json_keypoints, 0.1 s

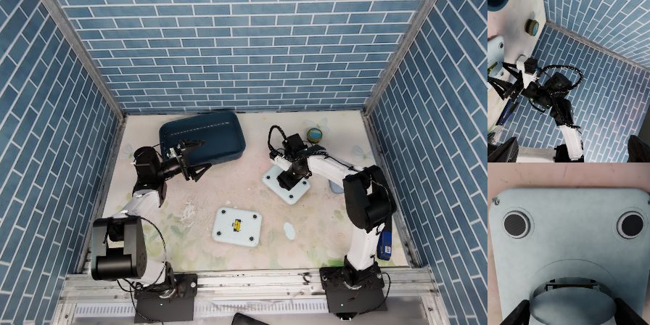R 367 -140 33, 17 15 -97, 68 -73 0, 66. L 370 162 236, 43 -90 -7, 39 12 91, 87. Camera -112 43 980, 51 -1 -86, -4 -100 -1
{"right": {"points": [346.3, -158.9, 150.2, 337.2, -109.1, 33.3, 395.9, -171.5, 33.5]}, "left": {"points": [318.4, 270.7, 243.8, 390.6, 168.7, 284.4, 348.5, 156.0, 187.1]}}

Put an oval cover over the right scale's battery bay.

{"right": {"points": [347.5, -158.0, 148.4, 339.6, -109.0, 31.6, 395.6, -169.6, 31.5]}, "left": {"points": [318.4, 270.6, 243.7, 390.7, 168.8, 284.7, 348.3, 156.0, 186.8]}}
